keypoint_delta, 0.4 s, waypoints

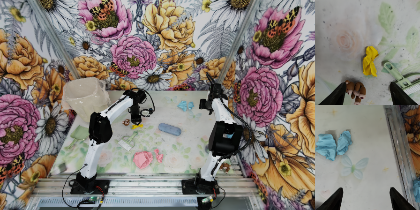R 332 722 580, 11 87 48, 98 -1 -20, 71. L -147 799 527, 0 100 0, 20 0 -98, 67. Camera 878, 0 77 64, 100 0 0

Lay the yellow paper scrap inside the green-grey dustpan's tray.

R500500500504500499496500501 L499521501497500526506499480
